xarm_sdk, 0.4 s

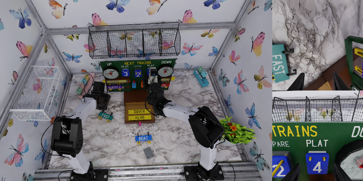R 500 -55 259, 100 0 -1, 0 -100 -1, 59. L 418 232 91, 45 -9 -89, 83 -32 46, 47. Camera -89 36 945, 57 0 -82, -3 -100 -2
right.set_servo_cartesian([500.3, -55.3, 258.5, -125.9, -89.4, -54.2])
right.set_gripper_position(533)
left.set_servo_cartesian([418.4, 232.2, 90.7, 152.6, -3.9, 70.9])
left.set_gripper_position(428)

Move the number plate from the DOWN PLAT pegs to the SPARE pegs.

right.set_gripper_position(544)
left.set_servo_cartesian([370.2, 244.5, 65.8, 169.9, -0.7, 66.8])
left.set_gripper_position(432)
